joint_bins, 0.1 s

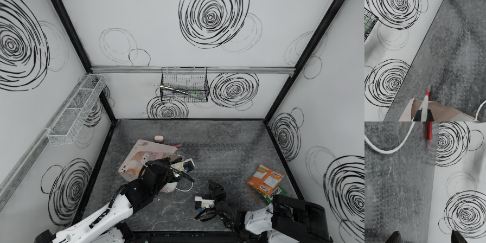R joints 67 90 9 56 47 -72, 227 -83 87, 91 30 -27, 26 10 96, 50. L joints -48 59 43 -7 -13 41, 273 74 258, 78 -50 -38, -60 -44 -67, 3. Camera -75 64 892, 67 0 -74, 0 -100 1

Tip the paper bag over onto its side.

128 128 128 128 128 128 136 128 128 128 131 128 128 5
